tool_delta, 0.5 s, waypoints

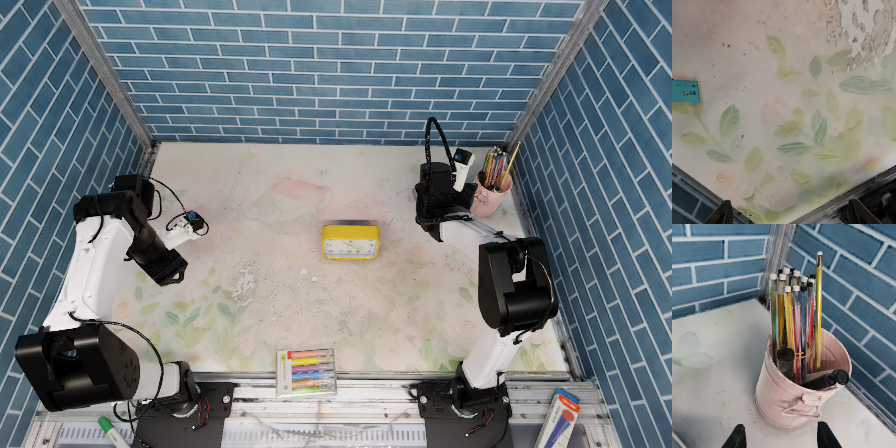R 350 754 583, 69 33 65, 73 -27 -63, 37. L -348 745 337, 1 100 3, 76 1 -65, 63. Camera 909, 2 85 52, 100 -2 0

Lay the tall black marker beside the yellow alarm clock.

R500500500500500500501 L495499503499496500501
